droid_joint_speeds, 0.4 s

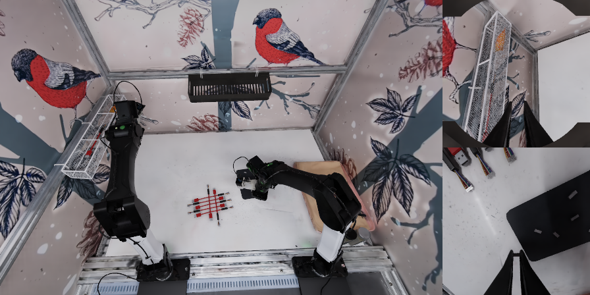R joints 34 108 72 -48 -2 -38, 293 -94 46, 5 11 -99, 95 -31 2, 12. L joints 11 101 110 -49 -25 34, 452 466 339, 59 56 -58, 5 -75 -66, 19. Camera -101 73 891, 64 0 -77, -2 -100 -1

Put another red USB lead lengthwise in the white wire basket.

[-0.42, -0.69, -0.57, 0.19, -0.65, -0.27, 1.00, -0.22, -0.24, -0.46, -0.04, 0.00, -0.38, 0.79]
